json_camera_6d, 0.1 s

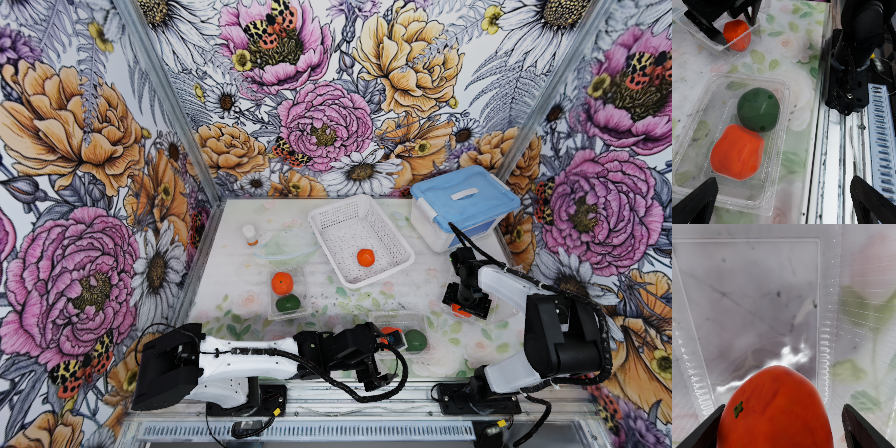R 402 266 892, 23 61 76, 84 27 -47, 77. L 128 330 714, 77 26 58, 21 76 -61, 93. Camera 891, 0 -64 -77
{"right": {"position": [0.402, 0.266, 0.892], "rotation": [0.491, -0.748, 0.447, 0.840, 0.271, -0.470], "gripper": 0.077}, "left": {"position": [0.128, 0.330, 0.714], "rotation": [0.604, -0.592, -0.533, 0.208, 0.763, -0.612], "gripper": 0.093}}

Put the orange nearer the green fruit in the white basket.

{"right": {"position": [0.402, 0.267, 0.897], "rotation": [0.485, -0.748, 0.453, 0.844, 0.264, -0.468], "gripper": 0.072}, "left": {"position": [0.128, 0.330, 0.714], "rotation": [0.604, -0.592, -0.533, 0.207, 0.763, -0.613], "gripper": 0.094}}
